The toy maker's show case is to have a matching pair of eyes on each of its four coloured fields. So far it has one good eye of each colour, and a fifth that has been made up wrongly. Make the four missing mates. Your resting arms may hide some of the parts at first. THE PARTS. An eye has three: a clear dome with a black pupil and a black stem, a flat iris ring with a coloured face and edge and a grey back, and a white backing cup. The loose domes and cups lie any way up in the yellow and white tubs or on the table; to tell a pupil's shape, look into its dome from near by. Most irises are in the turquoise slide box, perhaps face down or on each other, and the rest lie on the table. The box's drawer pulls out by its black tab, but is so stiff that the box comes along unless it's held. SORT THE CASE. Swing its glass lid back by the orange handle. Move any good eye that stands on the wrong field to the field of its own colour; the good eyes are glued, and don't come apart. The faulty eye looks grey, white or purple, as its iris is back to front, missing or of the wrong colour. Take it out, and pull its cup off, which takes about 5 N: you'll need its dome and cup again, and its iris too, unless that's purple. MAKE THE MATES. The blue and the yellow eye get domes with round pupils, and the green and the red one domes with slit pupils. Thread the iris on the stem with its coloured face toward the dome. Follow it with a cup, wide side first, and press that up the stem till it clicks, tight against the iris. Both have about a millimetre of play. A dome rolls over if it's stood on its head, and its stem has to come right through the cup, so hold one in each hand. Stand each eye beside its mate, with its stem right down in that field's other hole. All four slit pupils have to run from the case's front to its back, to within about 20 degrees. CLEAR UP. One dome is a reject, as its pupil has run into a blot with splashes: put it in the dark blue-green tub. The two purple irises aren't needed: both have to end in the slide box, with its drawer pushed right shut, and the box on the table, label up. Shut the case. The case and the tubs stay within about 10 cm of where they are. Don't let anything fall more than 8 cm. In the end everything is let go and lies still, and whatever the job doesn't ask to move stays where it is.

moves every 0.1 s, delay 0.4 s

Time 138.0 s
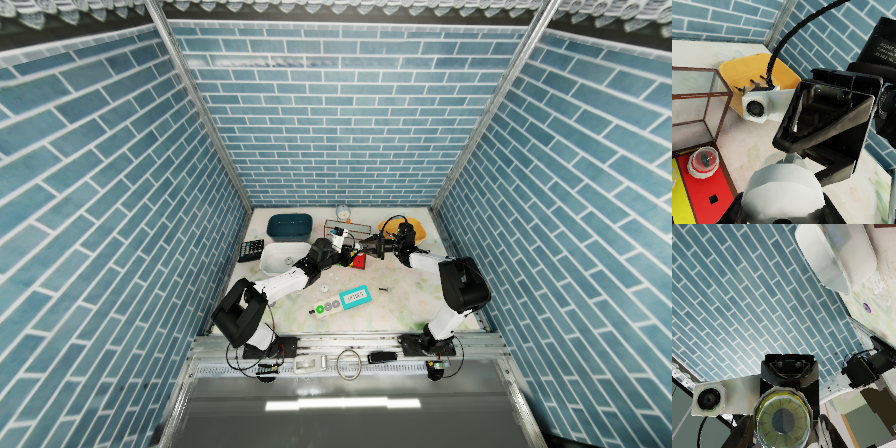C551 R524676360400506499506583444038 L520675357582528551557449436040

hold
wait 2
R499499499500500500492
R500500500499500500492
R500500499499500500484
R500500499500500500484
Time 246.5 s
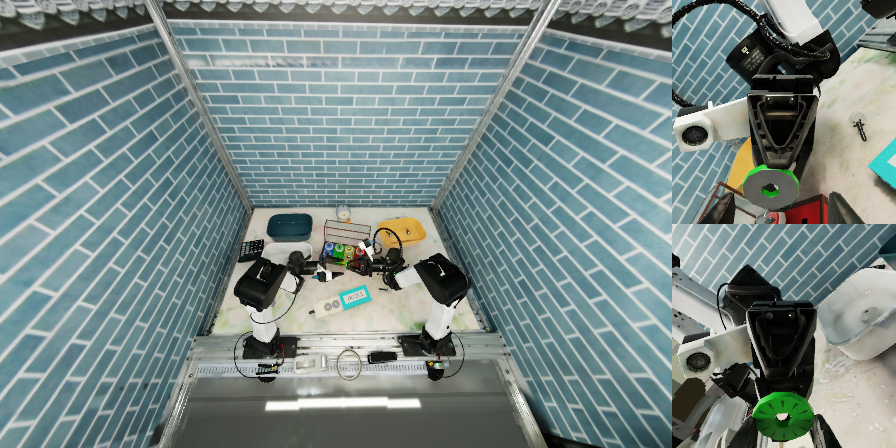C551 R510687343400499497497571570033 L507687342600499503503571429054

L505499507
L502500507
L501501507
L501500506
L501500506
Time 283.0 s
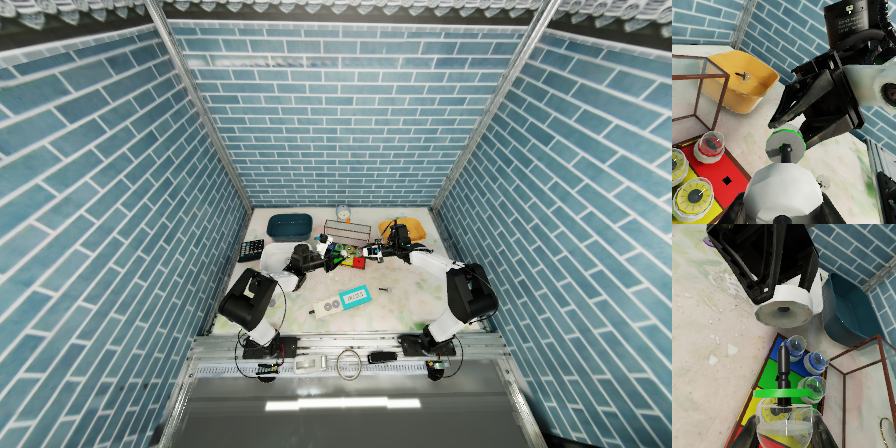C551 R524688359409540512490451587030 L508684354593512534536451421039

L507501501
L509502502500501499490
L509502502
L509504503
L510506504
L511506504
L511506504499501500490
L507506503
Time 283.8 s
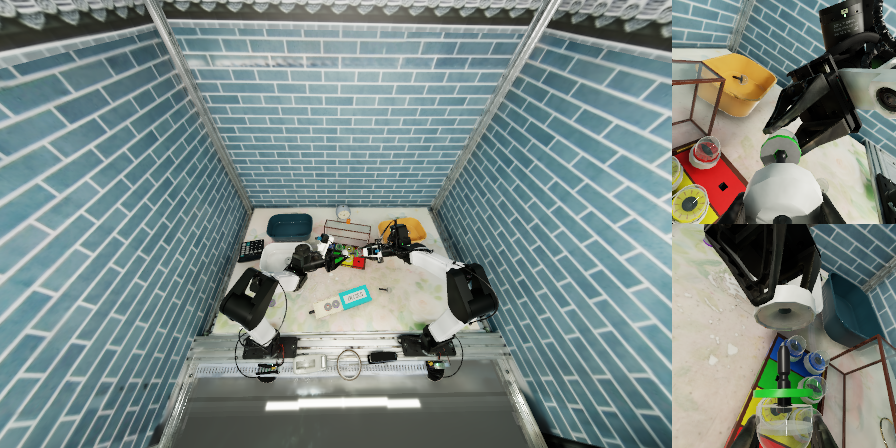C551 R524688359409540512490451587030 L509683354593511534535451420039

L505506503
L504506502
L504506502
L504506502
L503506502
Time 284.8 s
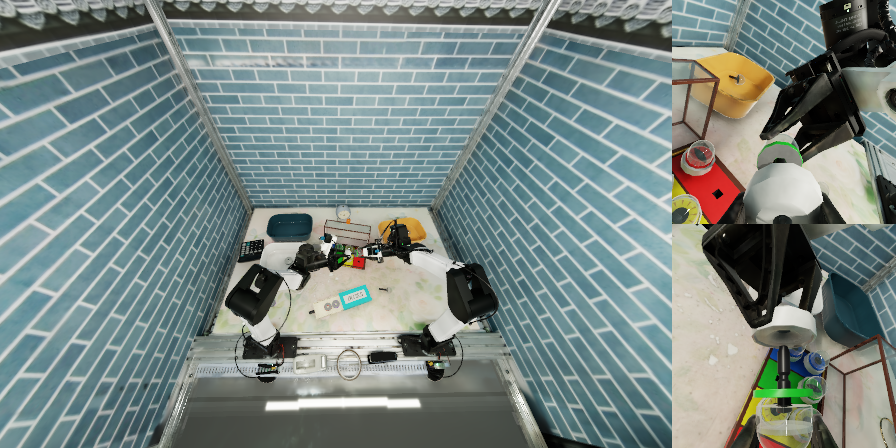C551 R524688359409540512490451587030 L512684355594510533533451420039

hold
L501500501
L502501501
L503501501
L504502501
L504501501
L504501502
L503501501
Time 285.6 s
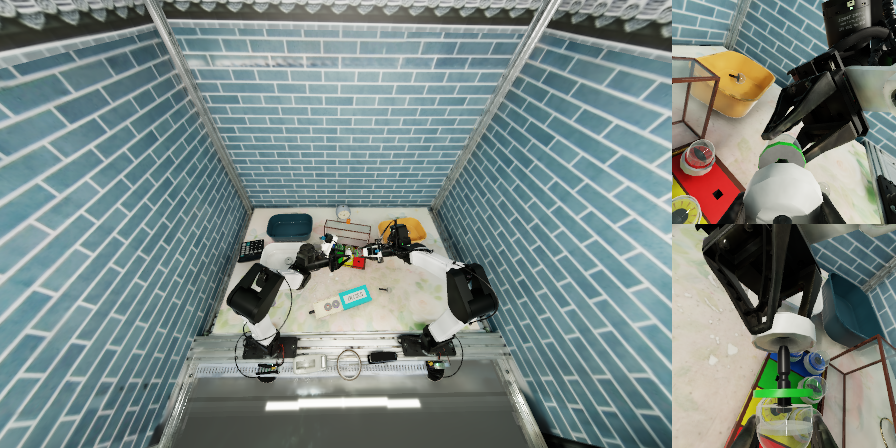C551 R524688359409540512490451587030 L513685355594511532533450420039

L503500502
L504500501
L504500502
L505501501
L505502502
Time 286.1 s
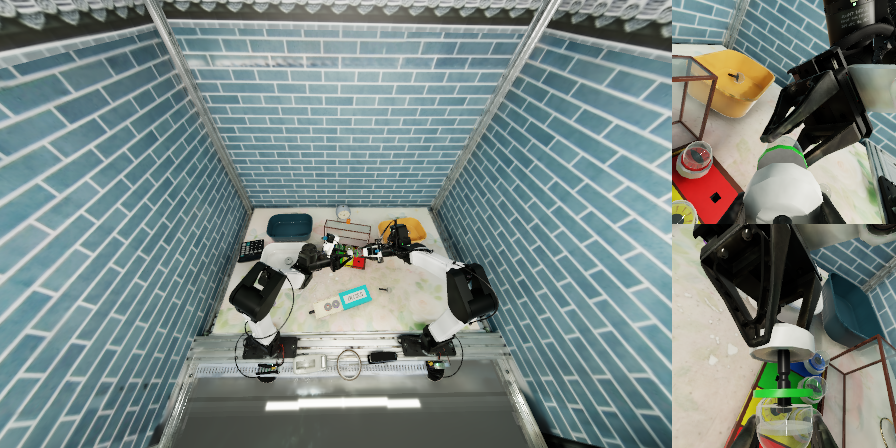C551 R524688359409540512490451587030 L515686356594511532533450420039

L507502502
L508503502
L509503502
R498500499 L510503501
R498499499 L510503501
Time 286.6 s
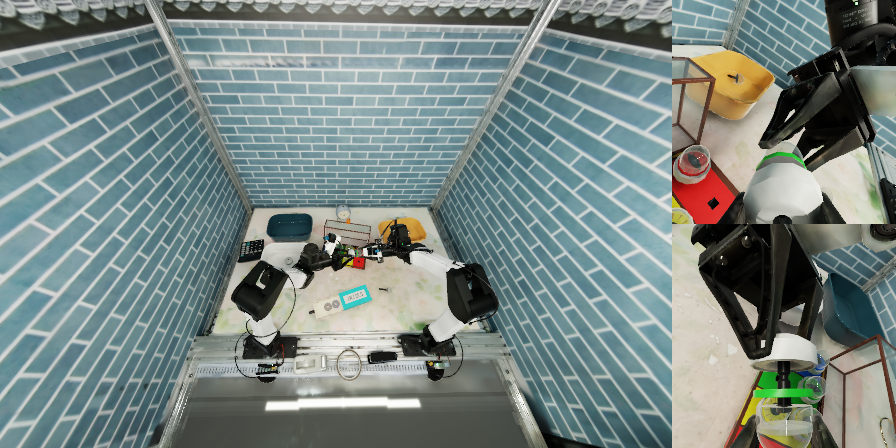C551 R524688360409540512490451587030 L516686356594511533533451420039

R498499499 L509503502
R498499499 L509503502
R498500499 L509503502
L509502501
R498499499 L508501500
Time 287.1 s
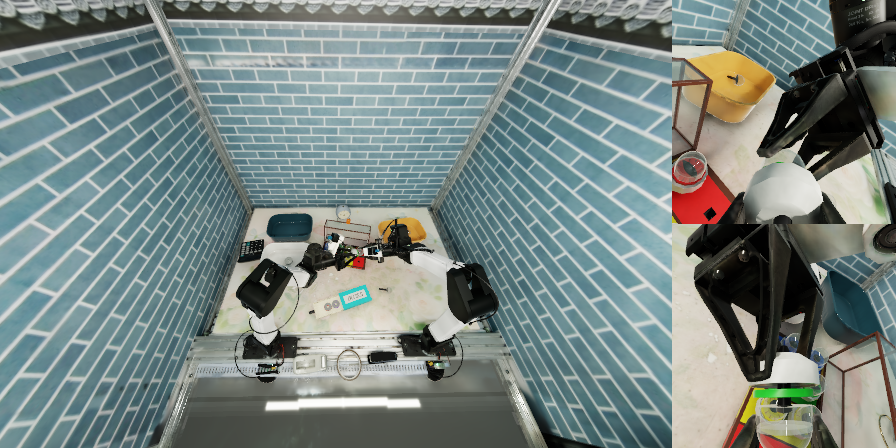C551 R524688360410541513490451587030 L520687358594511533534451420039

R498498498 L506501499
R497498497 L506501498
R496498497 L505500498
R496498497 L505500498
R496498496 L505500498
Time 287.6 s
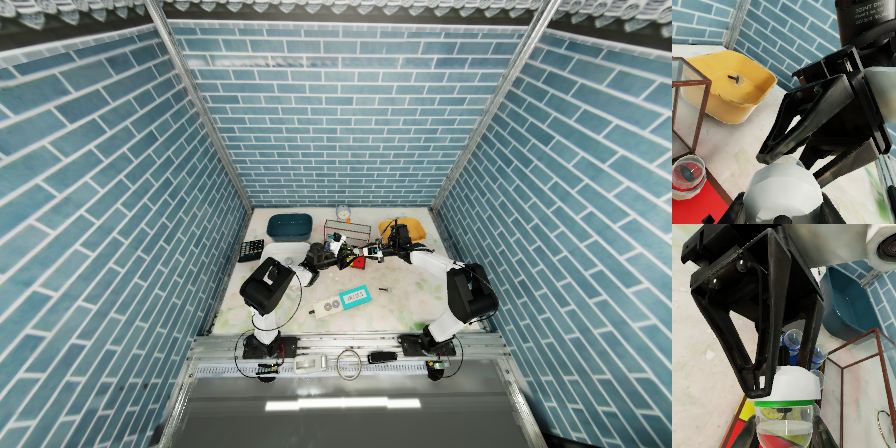C551 R525689361410542514491451587030 L521687359594511533534451420039

R496498497 L505501498
R496498497 L505500498
R497498497 L503500499
R497498497 L501499500
R497498497
R497498497
R496498497500498501525
R497498497500498501525
R498499498500499500517
R505502504 L498501500
R506504506500503498500 L498502500
R506504505500503498500 L498502500
R514502505500503498500 L498501500
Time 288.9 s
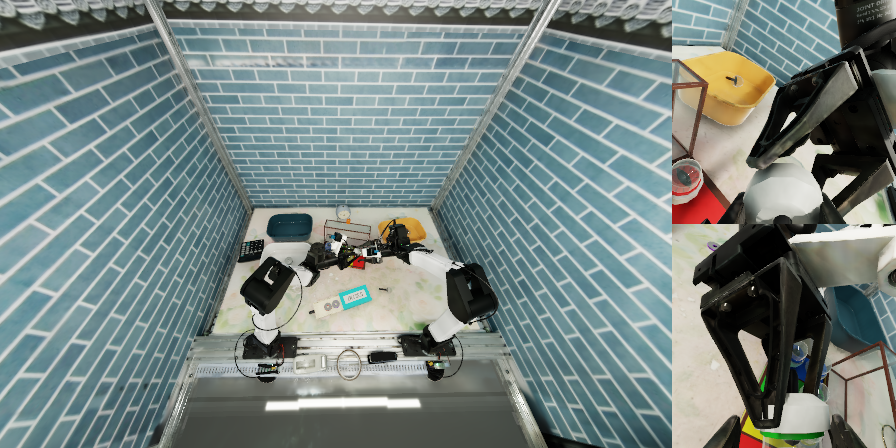C551 R522687358409539510488451586054 L522687359594510533534451420039

R520501504500502498500 L498501500
R520500502
R517498499
R513497495
R511496494
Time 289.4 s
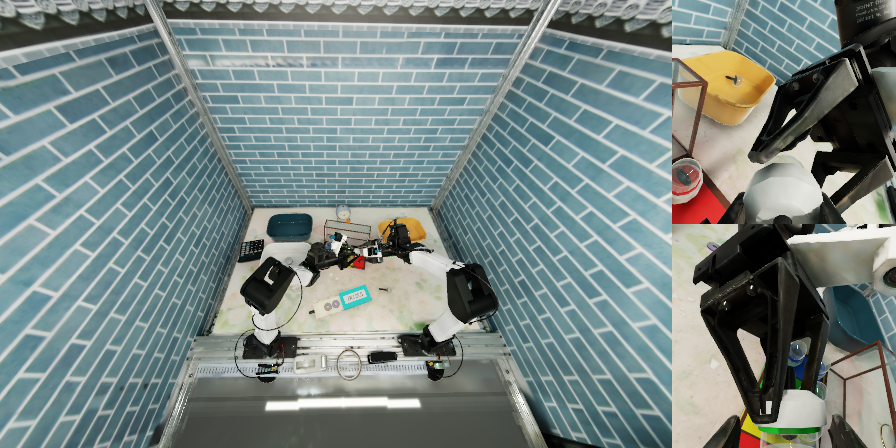C551 R523687359409539510489451586054 L522687359594511533534451420039

R510496494
R509495494
R507495494
R504496495479508503500
R501496494458517506500
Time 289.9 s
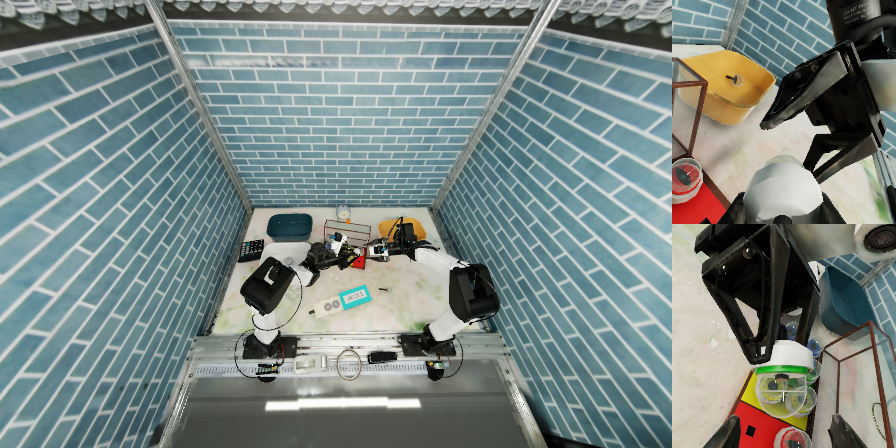C551 R531688361410541513490451586054 L522687359594511533534451420039

R500497495441525509500
R500497496432529510500
R500496496428531511500
R500496496425532511500
R500496497424533511500
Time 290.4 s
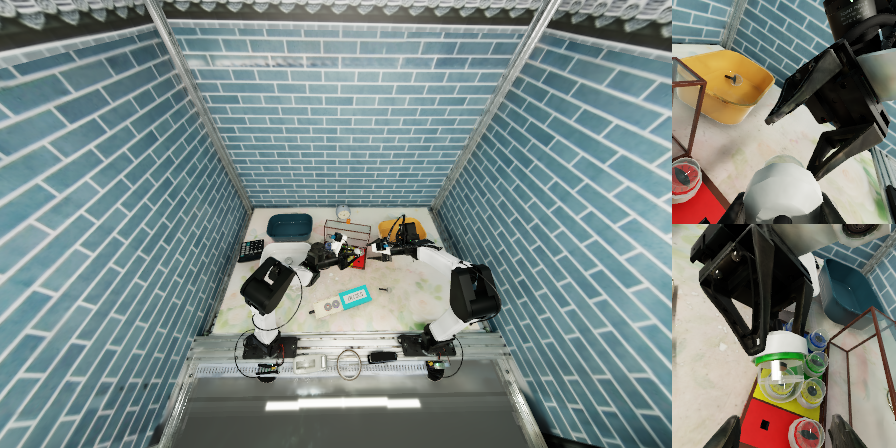C551 R533687361410542512498468595054 L522687358594511532533451420039

R500496497424533511500
R500497497424534511500
R500497497424534511500
R500497498425534511500
R500497498425533511500
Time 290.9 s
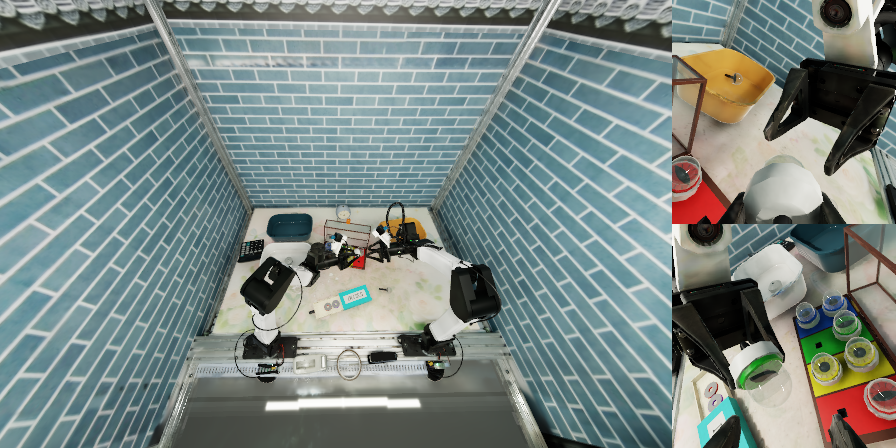C551 R533687360410542511533549581054 L522688358594511532533450420039

R500497498426533511500
R500497498426533511500
R500497498426533511500
R500498498425533511500
R499498498445522511500
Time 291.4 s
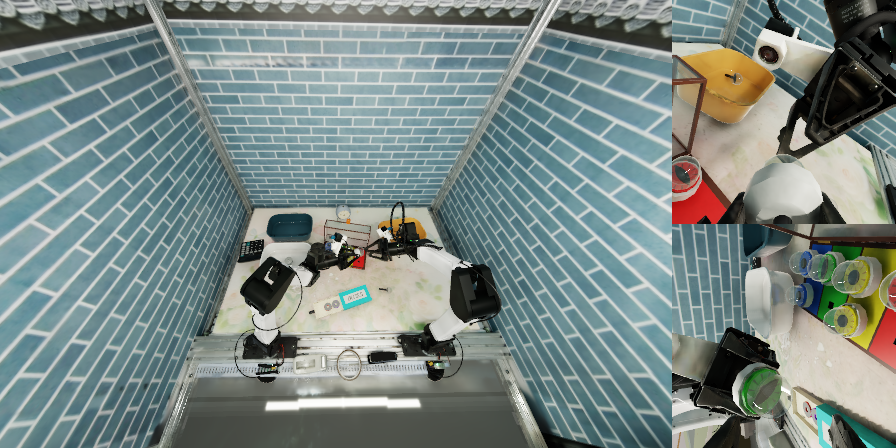C551 R533687360410542511543590506054 L522688358594511532533450420039

R498499498464510511500
R497501499480502512500
R496504499488497513500
R497506500493497510500
R498505499496497506500
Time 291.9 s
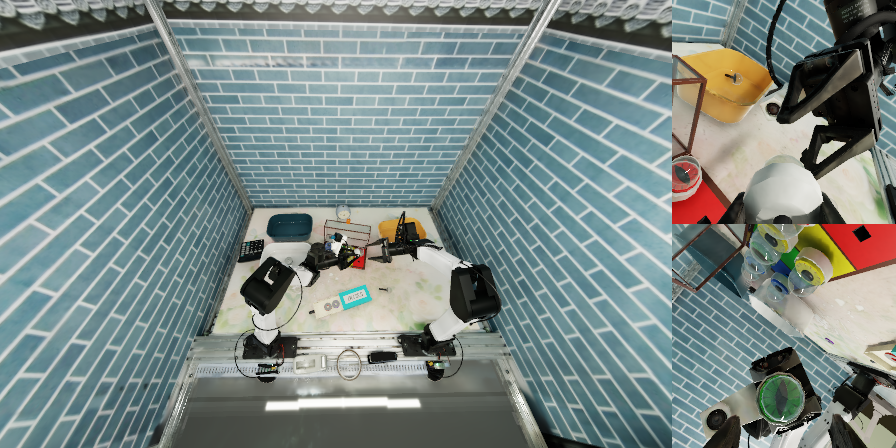C551 R533686360409540509518558421054 L522688358594511532533450420039

R499504498497499503500
R499506498497499502500
R500507499
R500507499
R500507499
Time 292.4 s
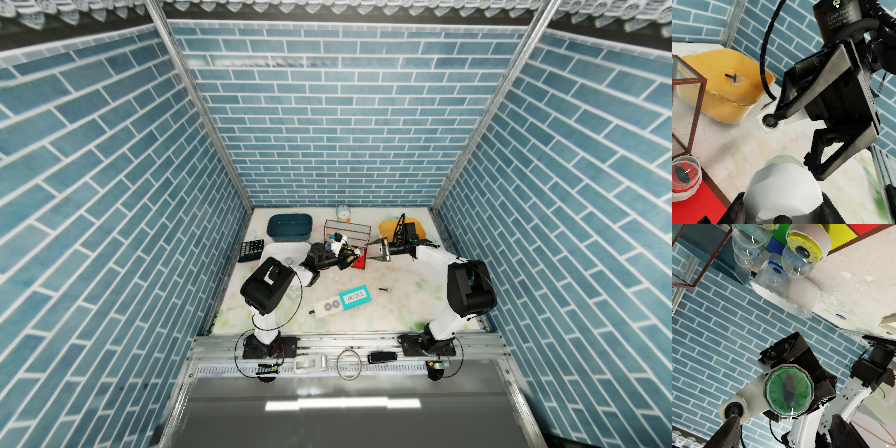C551 R532685360405531504512550414054 L522688358594511532533450420039

R500506499
R501505499
R501504499
R501502499
hold
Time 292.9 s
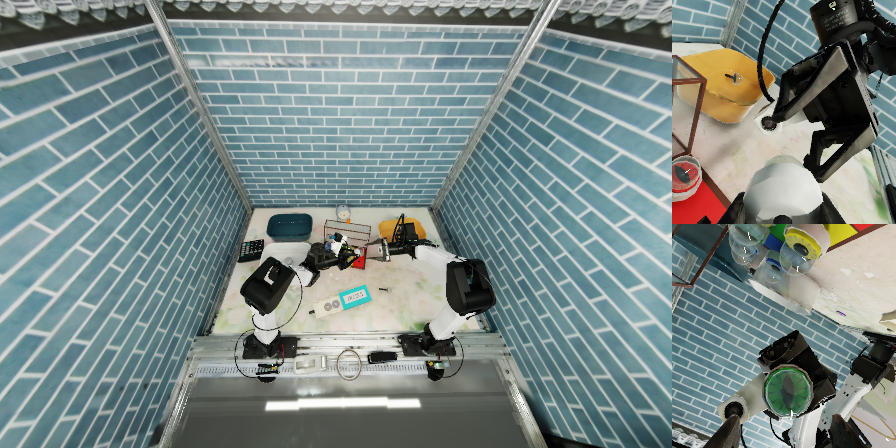C551 R531686360404529503512549414054 L522688358594511532533450420039

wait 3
R495501500
R491503501
R488503502499501500500
R490503503
R490502503
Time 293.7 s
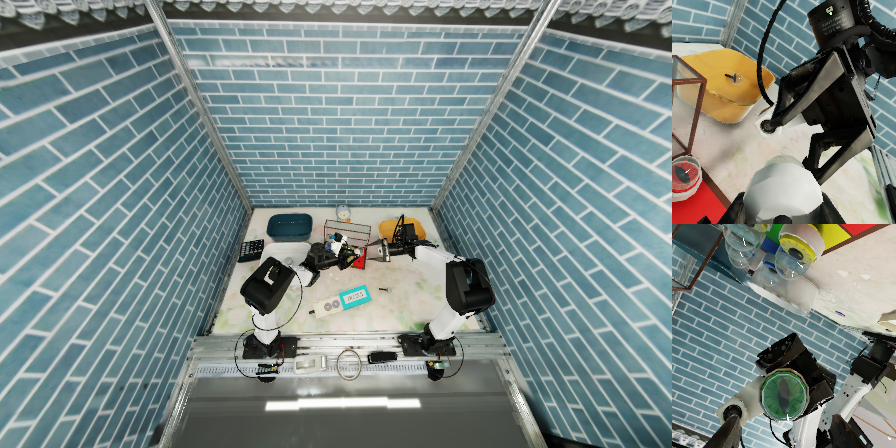C551 R532687360404529503512548413054 L522688358594511532533450420039

R491502504
R490502503
R489503503
R490502503501502498500
R493502504501502498500
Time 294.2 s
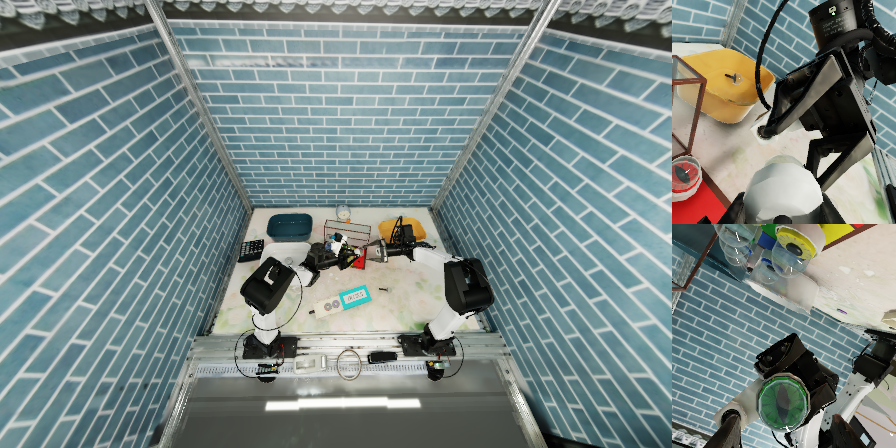C551 R529687359404528502511547412054 L522688358594511532533450420039

R496502504501502498500
R498502505502502498500
R498502504502502498500
R498502504501502498500
R498502503
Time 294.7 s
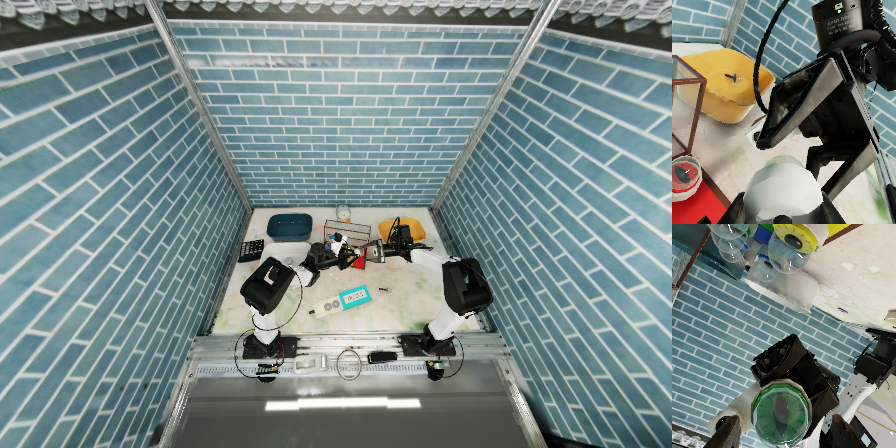C551 R526687359404528502512547412054 L522688358594511532533450420039

R498502503
R499501502
hold
hold
hold
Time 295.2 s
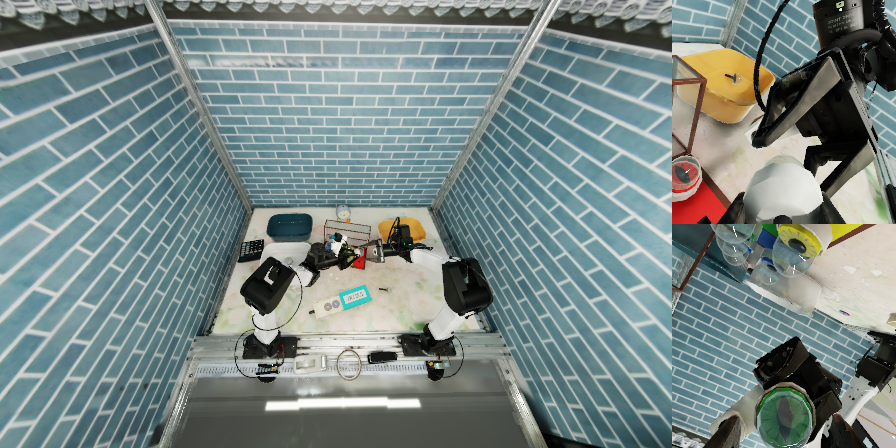C551 R526688360404529503511547412054 L522688358594511532533450420039

hold
R500500500500499500492
R500499500500499500492
R500500500500499500484
R500499500501499500484
R500498500501499500484
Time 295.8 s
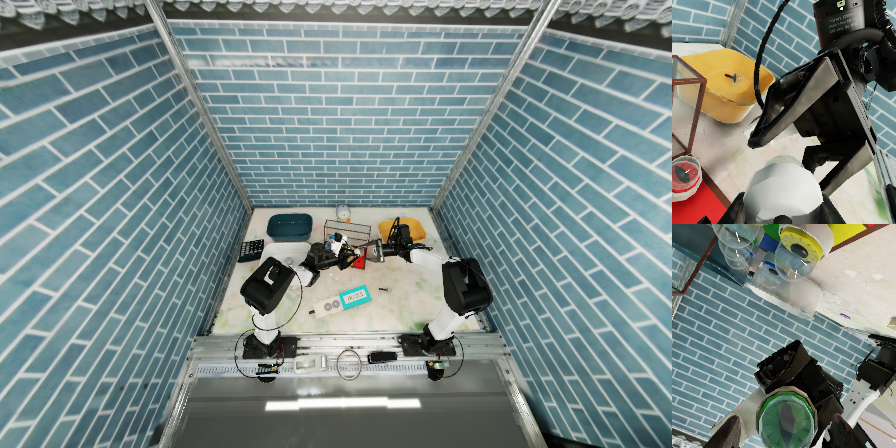C551 R526688360405529504511547413052 L522688358594511532533450420039

R500497500501499500484
R500497500501500500484
R499497500501500500492
R500498501501500501492
R500498501501500501492
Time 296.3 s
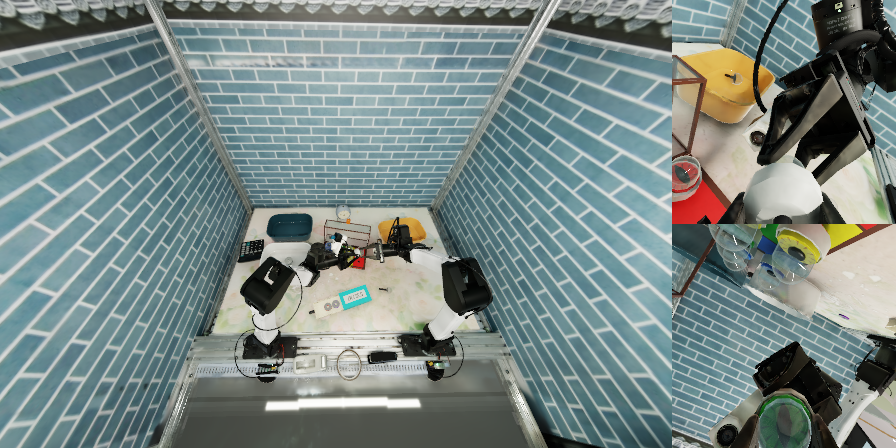C551 R526689360405530504511547412030 L522688358594511532533450420039

R499498500
R499498500
R499498500
R500498500
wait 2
L500501500500500500517
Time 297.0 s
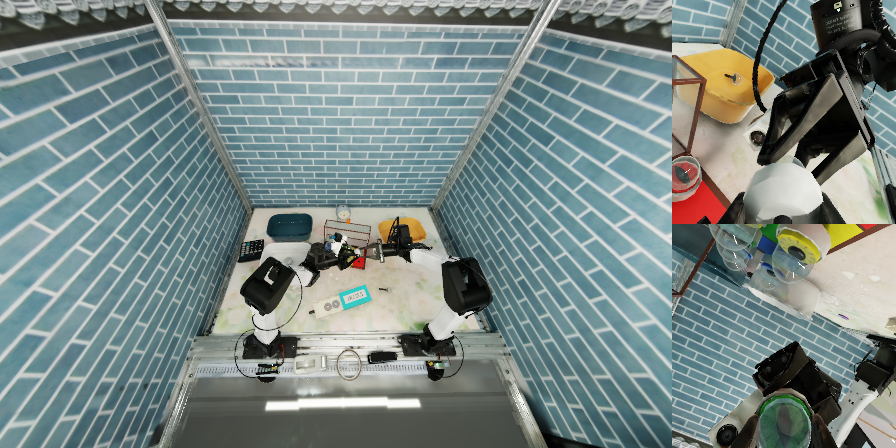C551 R526689360405530504511547413030 L522688358594511532533450420039

L500501500500500500517
L500501499500500500512
hold
R500501498
R500501498
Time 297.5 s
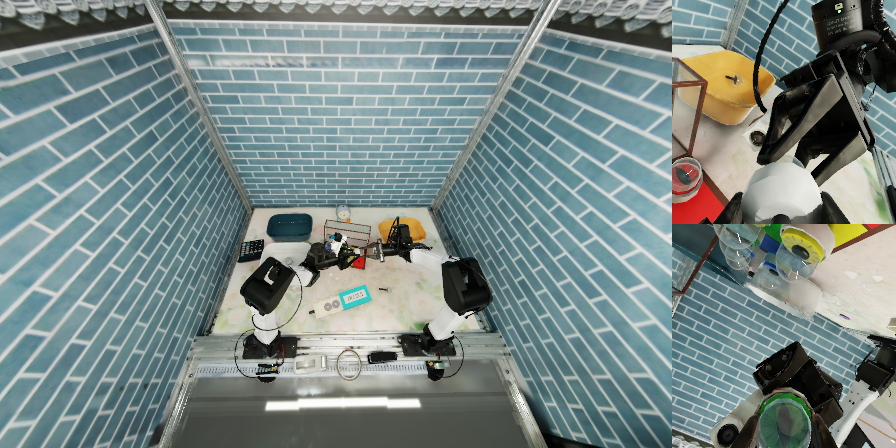C551 R526688360405530504511548413030 L522687358594511533534451420043

L491500498
L483498496
L476495494
L473492495
R500498500502499495490 L469492501500496500500
R501496501506497490490 L464494507499492501500
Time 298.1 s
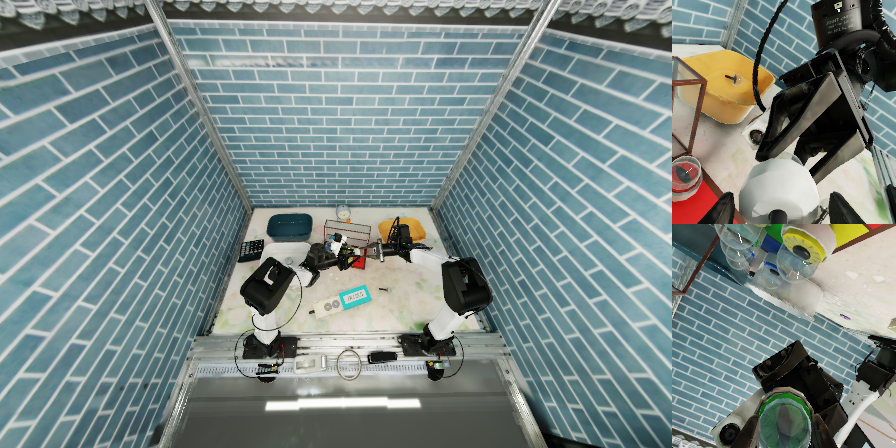C551 R526688360405529504511548413030 L522687358594511533534451420055

R501494503508497487490 L466497510498490501500
R501493506511497485490 L465499516497490502500
R501498504511497482490 L465501519497490502500
R501501502509497482490 L466503520496490502500
R500501503510497482490 L466503521496491501500
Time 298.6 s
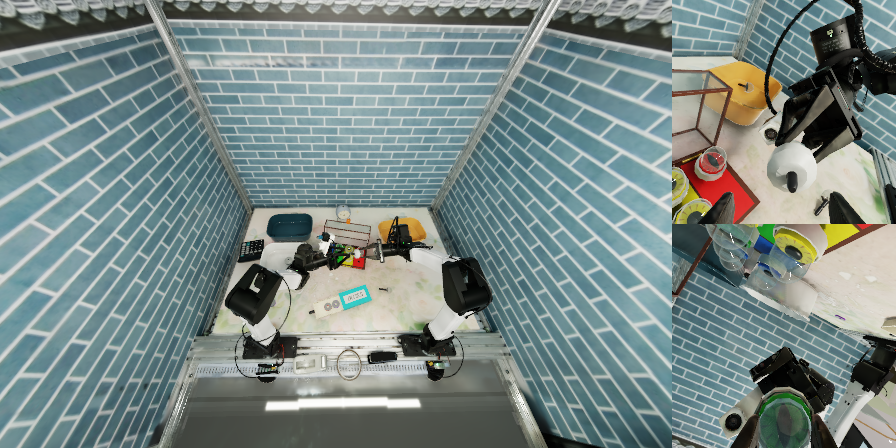C551 R526688360405532503514548414030 L509682358592508539538452421055

R501502504511497481490 L466502521496492501500
R501504505510497482490 L468502520496492501500
R500504506510497481490 L468499522496492501500
R499505507510497480490 L469495524498492501500
R499508507509497481490 L470493525499492501500
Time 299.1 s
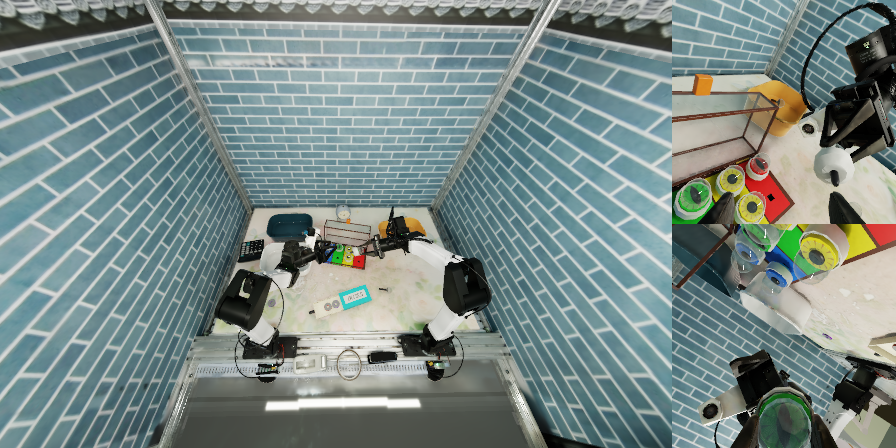C551 R524685361412547503527555421030 L495680366585508552549453427055

R498511507509497480490 L468492526499491500500
R499513508509498480490 L467494526498490500500
R499512508509498481490 L469496524497490500500
R497511510511498479490 L480499517497493500500
R495511512513497477490 L490503510496496500500
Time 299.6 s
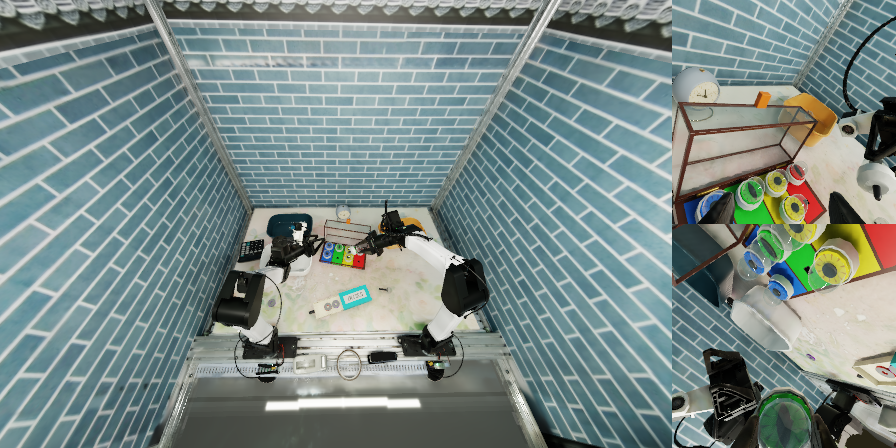C551 R521683362420559505539559430030 L482679374579509561557452434055

R493511513514496475490 L496504507496498500500
R493513514515496473490 L497504507497498500500
R495514514515497472490 L497503507497498500500
R497515515515497472490 L497502507497498500500
R497515515515498472490 L497503506498498500500
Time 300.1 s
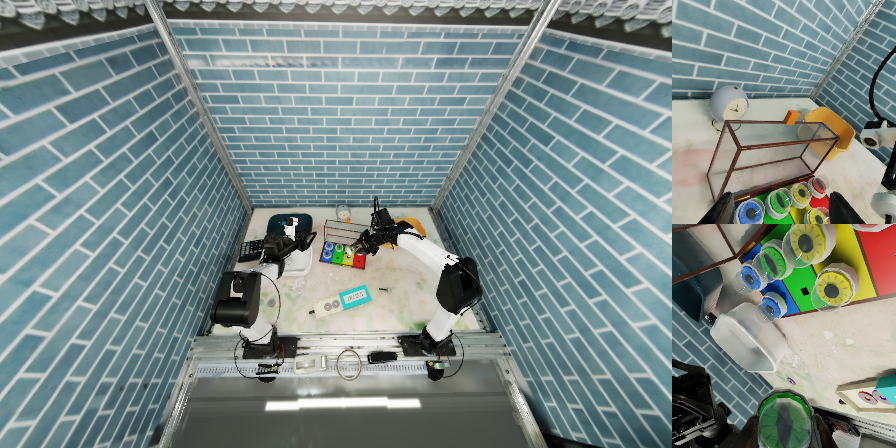C551 R517685363434574510556558440030 L473676379573509568563453439055

R498515516516498472490 L497504504
R498515516516497472490 L498506502
R499514515517497471490 L499505502
R500513516517497471490 L500504501
R502512516517498471490
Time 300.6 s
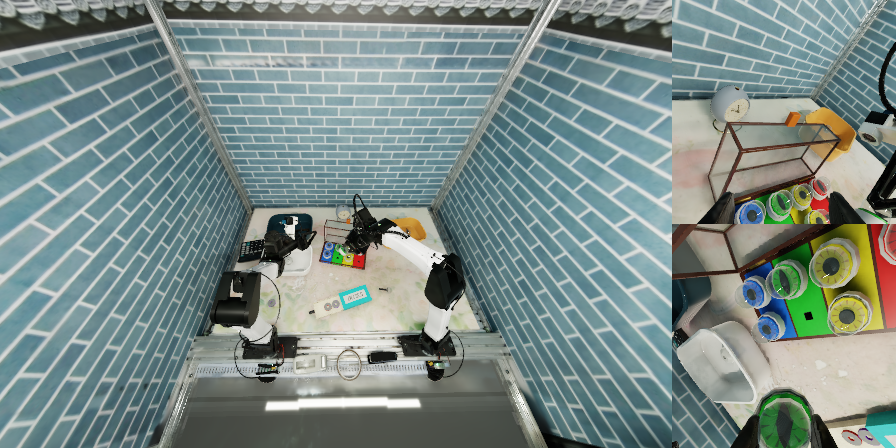C551 R509687365453586519574550455030 L472675381572509569564452440055

R503512516517498471490
R505511516518498471490
R506511516518497470490
R507509515518497470490
R509508516519497470490
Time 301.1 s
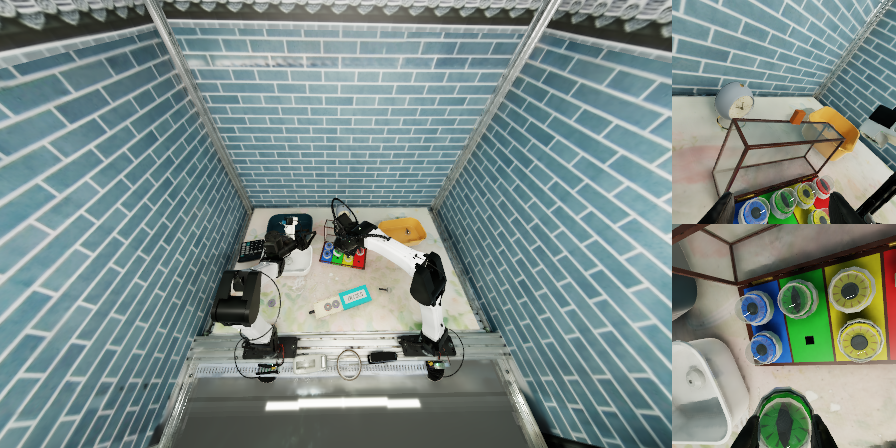C551 R502692366475591532588535468030 L472677381571511569564451441055

R511507515519497470490
R513512514515499476490
R513514513512500483490
R513515513509502488490
R512512512507502491490
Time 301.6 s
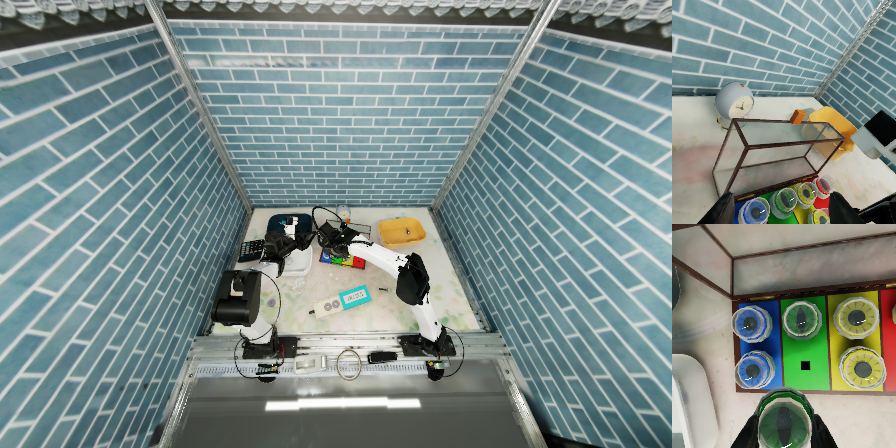C551 R498697368496589546597515479030 L472677381571511569564451441055

R510510512507502492490
R510511511506502493490
R511514510506502492490
R511514509505502492490
R510512510505502493490
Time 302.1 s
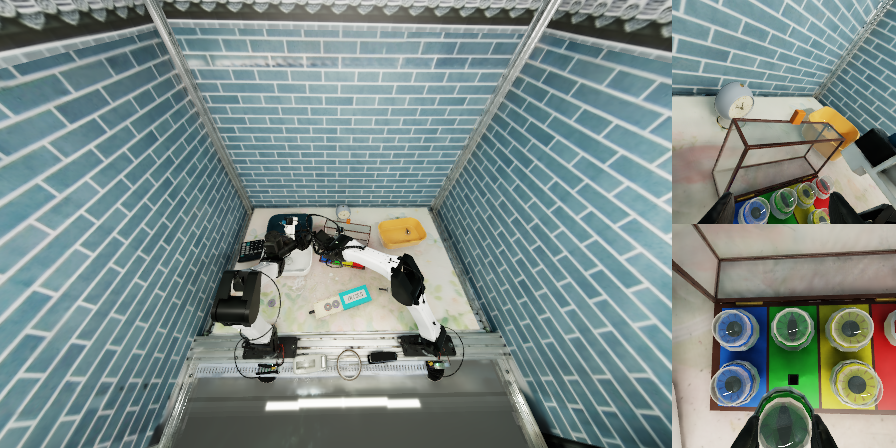C551 R499702368504585552598506482030 L472677381571511569564451441055

R509512510505502493490
R510513510505502492490
R510511509505502492490
R511509509505502492490
R511507508505502492490
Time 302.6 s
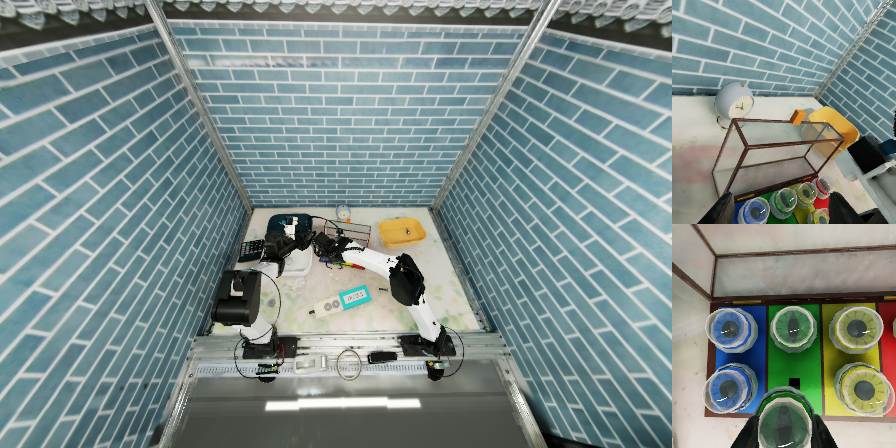C551 R499705369504585553598506483030 L472677381571511569564451441055

R511505508505502492490
R511504509505502492490
R512504509504502492490
R511504507504502493490
R508502505503501494490
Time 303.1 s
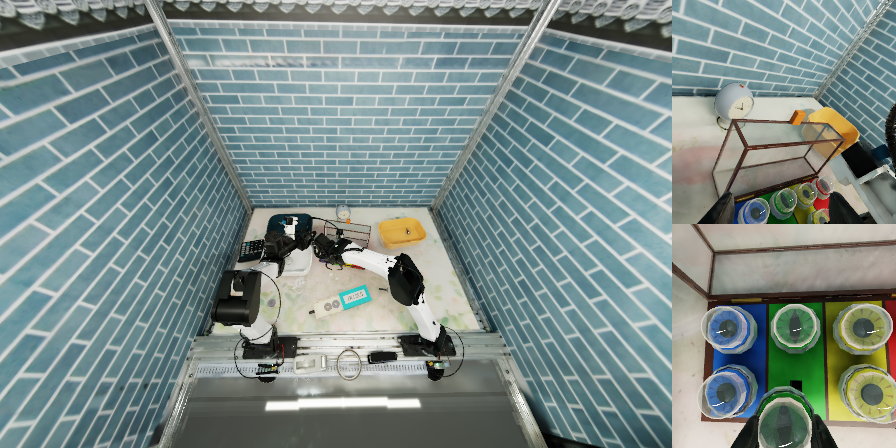C551 R499707369504585553598506483030 L472677381571510569564451441055

R505499504503501496490
R503498502
R501499501
hold
hold
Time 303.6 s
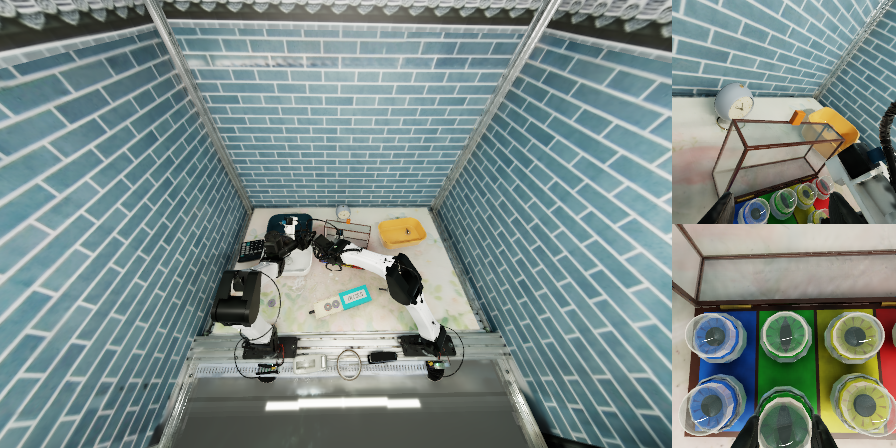C551 R500709370509583556598501482030 L472677381571510569564451441055

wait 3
R500500499499501501490
R501502499499503501490
R501503499
R500504499
R500504499
R500505499
